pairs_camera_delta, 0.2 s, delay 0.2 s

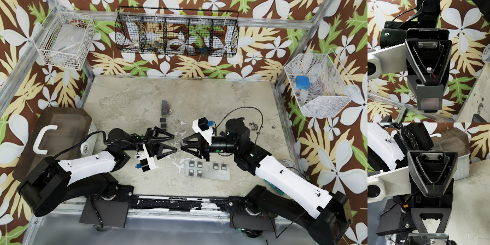R 4 78 708, -98 2 19, 13 -68 72, 28. L -41 75 719, 98 -1 -18, 12 74 66, 64. Camera 926, 2 -52 -85

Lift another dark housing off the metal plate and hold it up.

R: position x=-18 y=-1 z=+6 rotation rx=-0.1 ry=+0.5 rz=+0.8 grip=-13 | L: position x=+0 y=+0 z=+0 rotation rx=+0.1 ry=+0.0 rz=+0.0 grip=+1
